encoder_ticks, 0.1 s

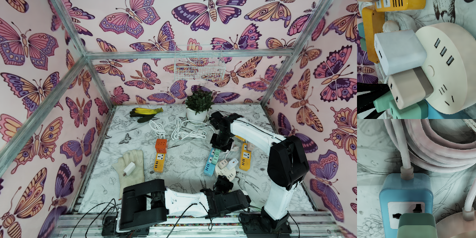R joints 26 112 88 -66 0 51, 326 -143 76, -2 1 -100, -42 -91 0, 27. L joints -84 112 66 -2 -45 54, 174 -142 90, 76 -39 -52, -46 25 -85, 0. Camera -50 70 802, 64 0 -77, -1 -100 -1
2346,3320,3045,1293,2047,2632,27,1095,3319,2803,2030,1535,2663,0

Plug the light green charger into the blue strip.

2346,3321,3037,1305,2049,2632,0,1095,3319,2803,2030,1536,2663,0
